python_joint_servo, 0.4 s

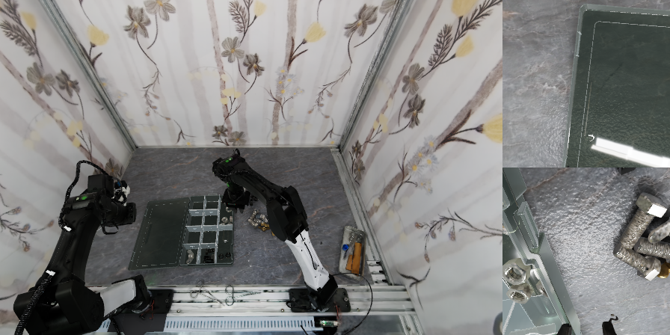R joints 41 131 121 -88 -3 51, 301 -23 99, -14 -5 -99, -17 -98 8, 18. L joints 16 67 59 -64 3 5, 238 365 162, 32 5 -95, 16 -99 0, 20. Camera -130 -74 887, 64 0 -77, -1 -100 0
right.servo_j([0.717, 2.279, 2.117, -1.540, -0.055, 0.892])
right.gripper.move(0.018)
left.servo_j([0.283, 1.166, 1.034, -1.109, 0.054, 0.082])
left.gripper.move(0.020)

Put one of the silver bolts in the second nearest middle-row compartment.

right.servo_j([0.612, 2.142, 1.919, -1.375, -0.013, 1.014])
right.gripper.move(0.017)
